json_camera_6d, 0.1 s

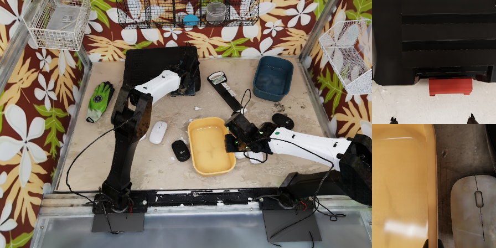R 175 79 895, -21 14 97, 98 -1 21, 5. L -13 -149 1028, 2 5 100, 100 -5 -2, 55. Camera 869, -2 -52 -86
{"right": {"position": [0.175, 0.079, 0.895], "rotation": [-0.035, -0.991, 0.132, 0.978, -0.007, 0.210], "gripper": 0.005}, "left": {"position": [-0.013, -0.149, 1.028], "rotation": [-0.046, -0.998, 0.048, 0.999, -0.047, -0.015], "gripper": 0.055}}

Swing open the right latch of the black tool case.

{"right": {"position": [0.175, 0.079, 0.895], "rotation": [-0.035, -0.991, 0.132, 0.978, -0.006, 0.210], "gripper": 0.000}, "left": {"position": [-0.009, -0.147, 1.030], "rotation": [-0.048, -0.997, 0.054, 0.999, -0.047, 0.016], "gripper": 0.055}}
